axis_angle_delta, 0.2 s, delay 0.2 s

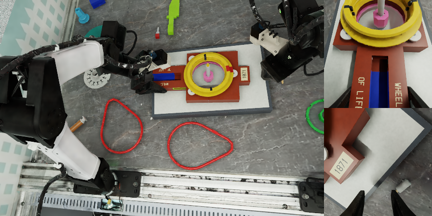R 319 -150 63, 9 25 -97, 66 -74 -13, 40. L 313 156 48, 2 -71 -70, -100 -2 -1, 72. Camera -1 3 712, 31 21 -93, 7 -98 -20

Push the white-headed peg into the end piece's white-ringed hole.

right position: 0.9 -1.9 1.0; rotation: -0.17 -0.13 -0.98 20.0; gripper: 3.2
left position: 0.0 0.0 0.0; rotation: -0.95 -0.28 0.15 0.1; gripper: 3.1
